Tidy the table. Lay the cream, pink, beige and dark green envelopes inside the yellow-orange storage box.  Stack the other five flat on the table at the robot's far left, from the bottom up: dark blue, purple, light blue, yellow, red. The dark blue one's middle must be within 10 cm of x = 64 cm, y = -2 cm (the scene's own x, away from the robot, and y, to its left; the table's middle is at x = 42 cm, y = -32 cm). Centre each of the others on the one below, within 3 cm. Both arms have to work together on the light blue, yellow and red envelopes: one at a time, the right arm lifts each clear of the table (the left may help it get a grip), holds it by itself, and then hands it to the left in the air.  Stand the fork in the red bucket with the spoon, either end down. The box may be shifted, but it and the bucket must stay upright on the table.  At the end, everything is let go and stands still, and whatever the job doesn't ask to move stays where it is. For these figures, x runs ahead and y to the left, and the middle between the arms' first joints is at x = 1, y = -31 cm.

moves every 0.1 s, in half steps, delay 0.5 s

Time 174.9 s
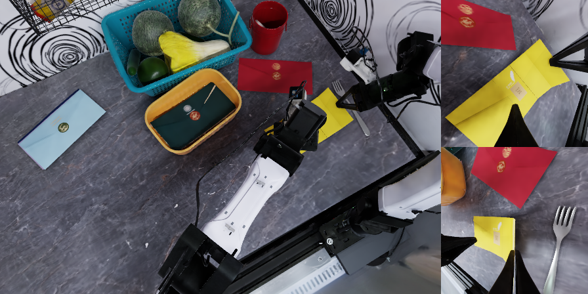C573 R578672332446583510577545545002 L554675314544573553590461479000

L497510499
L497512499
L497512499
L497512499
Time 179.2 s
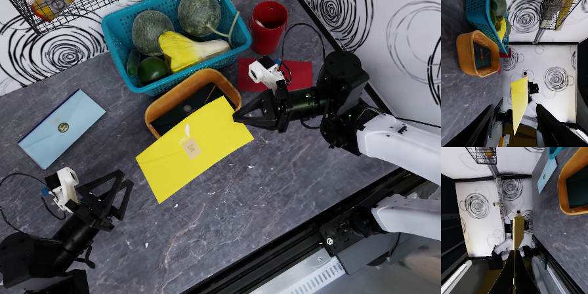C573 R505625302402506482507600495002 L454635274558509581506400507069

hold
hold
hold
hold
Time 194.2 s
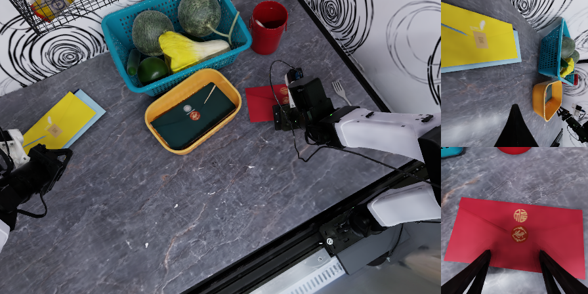C573 R547683333486582556597501523076 L415659295520571568563438547000

R530542432478492489500 L645466534514514513500
R517518459488494495500 L643464540514514513500
R504494482497496499500 L645464548514516513500
R505474484 L645476548511516512500
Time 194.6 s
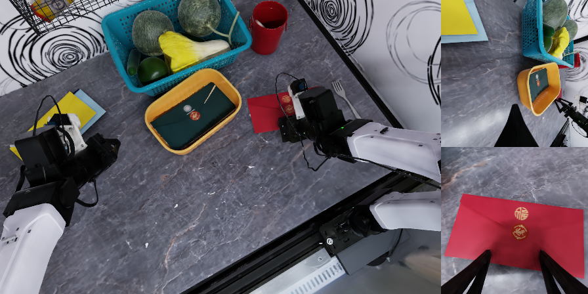C573 R550683326482582554595500532076 L443659301525571565573442535000

R504456486 L644488541508516511500
R513452500491494500467 L645494534505516513500
R523460508482488500467 L645494534503516514500
R544474511465482498482 L647494533503516514500
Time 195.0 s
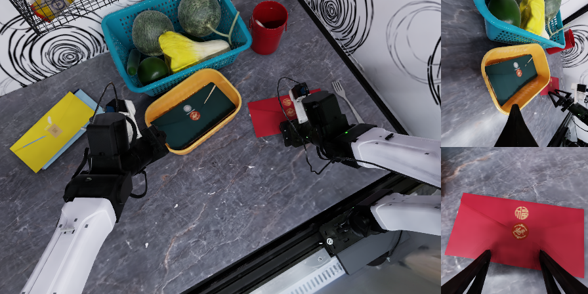C573 R550683323480582553594501534076 L470656305530571564581446522000

R552480504452474498500 L646498532502516512500
R552486500443468499500 L636516525500516513500
R550490492436462500500 L625534522499514514500
R550504483433460502500 L606562516499514514500
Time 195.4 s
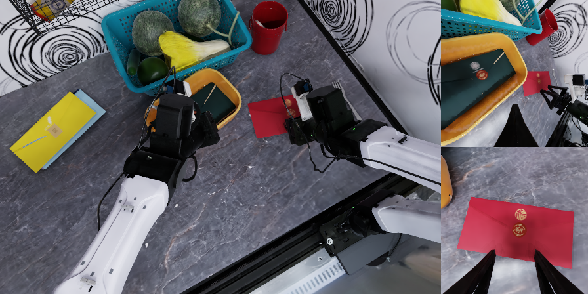C573 R551678323480583552594501534061 L494654311535569563586449508000

R551512477431460502500 L593584514499512514500
R547514469435462505500 L572602512499510514500
R540510465440466507500 L558610512499508512500
R527504461452472507500 L537590510502506508500
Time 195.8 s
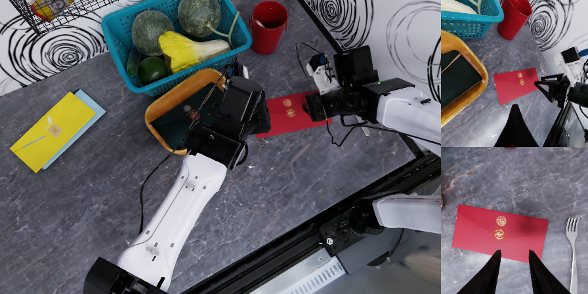C573 R561671333479592535593507537043 L524652318540569560588453494000

R517500459461478507500 L523564510506504506500
R504496457472484506500 L514522513508502502500
R497494461479490507500 L510490519512500498500
R495494464485494506500 L509478518512500496500
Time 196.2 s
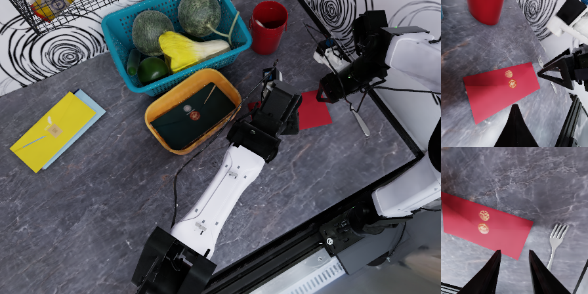C573 R571673339478597505587518546043 L541666320541572556590458488000

R496496471487498505500 L507480514510500497500
R496498475489498506500 L507484512508500498500
R497498477491498505500 L506484511508500498500
R497498481491500505500 L505488509506500499500
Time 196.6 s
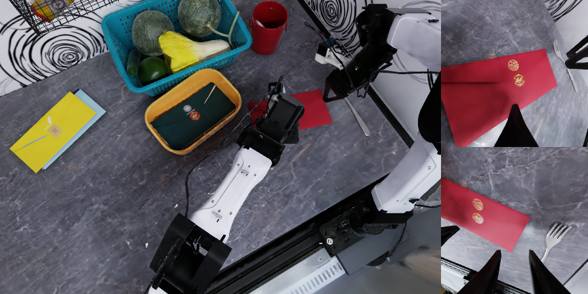C573 R574674339477597490583525551043 L544680319539576552591462487000

R497498486493500504500 L503494505
R497500490
R497500495
hold
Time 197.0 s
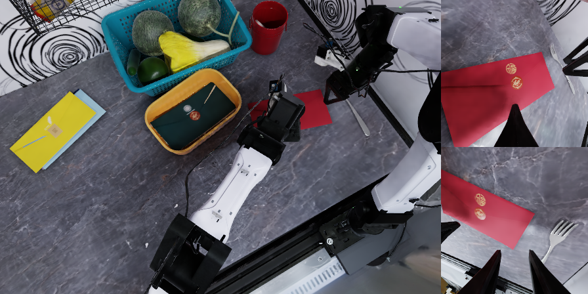C573 R574674336477596486581527552043 L545678321540574554591461486000

L501504497
L501504497
hold
hold
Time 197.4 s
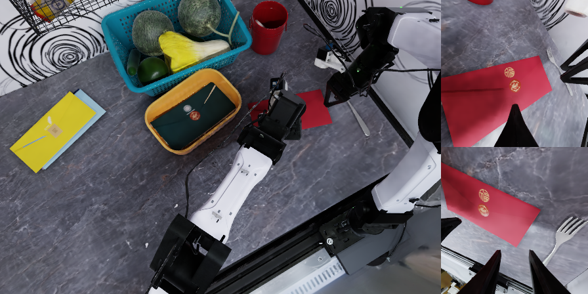C573 R574673334475595482581530551043 L545677322541572556591461485000

L497504499
L499504498
hold
L497504499
L499504498
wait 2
L497504499
L499504498
L499504498
R501510506502514499500 L499512514504498498500
R501518511502528499500 L500520530509496495500
R504526512502530499500 L499528541511496494500
R505528513502528499500 L498528548514494493500
R505532513503520501500 L497506542512496493500
R501538511503512501500 L495482537511496492500
R501540506501508502500 L489490526507496496500
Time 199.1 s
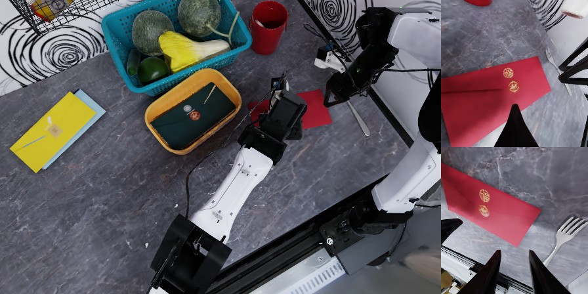C573 R574673334475595482581530550043 L545677322541572556591461485000

R501536506 L489498522505496497500
R503530505502504499500 L490502519504496498500
R503526505 L489504517
R502520504 L473560492489496508500
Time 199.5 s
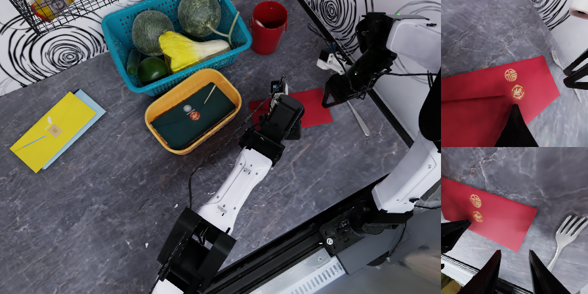C573 R575678335474595485587530540043 L547684325542569559590459483000

R502514504 L457618466471496518500
R499514503 L457616466471496518500
R496514502 L457612466471496518500
R488514499 L457612466471496518500
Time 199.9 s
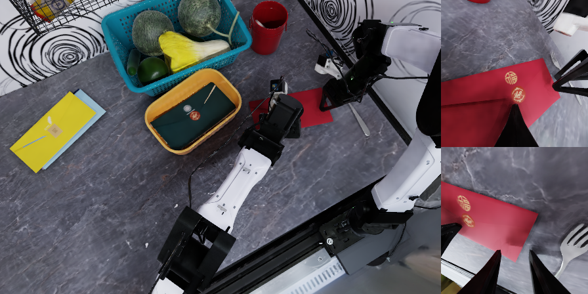C573 R575683335474595485587530539043 L547684327543567561589458483000

R481514499 L456612464471496518500
R476514497 L456612464471496518500
R468512494 L456612464469496519500
R461512491 L456612464470496520500
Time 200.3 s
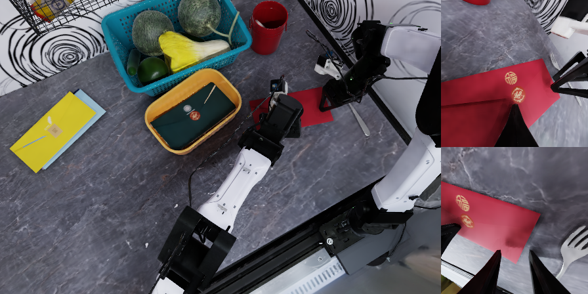C573 R575683335474595485587530539043 L548684327543566561589458482000

R459512490 L455612463470496520500
R457512500507504505500 L455612463469496519500
R448512509515506510500 L455612463469498519500
R451508506528510519500 L457612462469498519500
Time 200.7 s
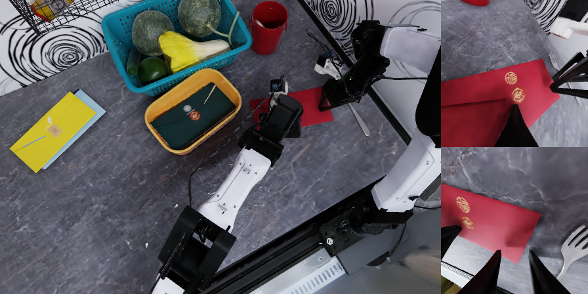C573 R574683335474596486588529537043 L548684327543566562589458482000

R456506503539512527500 L459612461469498519500
R457500500548514536500 L461612460469498519500
R454496499550514544500 L461612460469498519500
R461494496544522545500 L461612460469498519500
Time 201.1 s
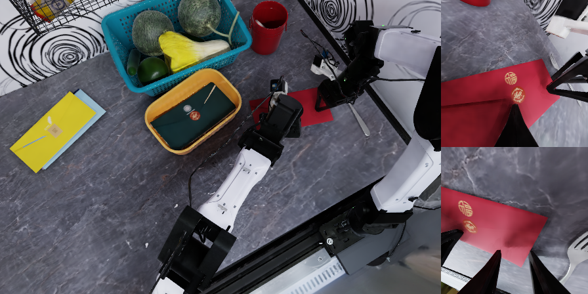C573 R572683335477597488589526537043 L548684328543565562589458482000

R468490492535526545500 L462612459469498519500
R467482497522536541500 L462612459469498519500
R465476503508546536500 L462612459469498519500
R464468505502550533500 L462612459469498519500
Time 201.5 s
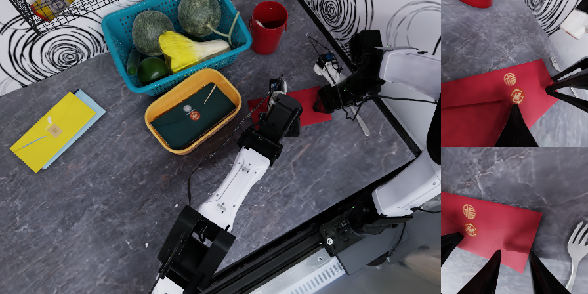C573 R571683335473596511591521536043 L547684328543565562589458483000

R465460507501552531500 L463612456469500519500
R467458506503542528500 L463612456469500519500
R472458508505534522500 L465612455467500520500
R474460507507516517500 L465612455467500520500
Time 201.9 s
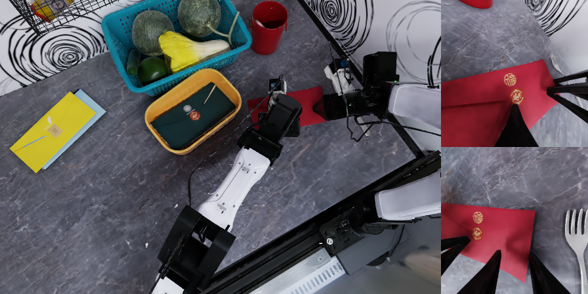C573 R570683335464587533592527529043 L547684328543565563589458483000

R475462504507502512500 L465612455466500518500
R484462504506484508500 L467612454466500518500
R493462504508472507500 L465612455466500518500
R505460513510470506500 L465612455466500518500
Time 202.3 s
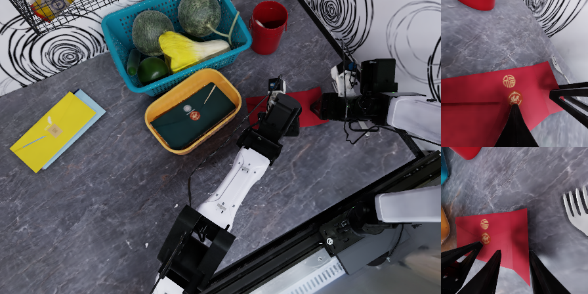C573 R567680333463584540592539504043 L547684329542565563589459483000

R515464519511470503500 L465612455466500518500
R524482519510478502460 L465612455467500520500
R532494517509484500460 L465612455467500520500
R523492513508488502480 L465612455467500520500
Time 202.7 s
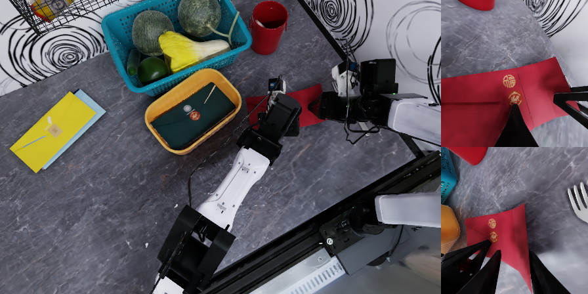C573 R565677332460583539590543502043 L547684329542565563589459483000

R514486513509490500500 L463612456467500520500
R508478511510492497500 L467580468476498515500
R507476512511494494500 L474546480483498511500
R507478512511496494498 L480516492489498506500
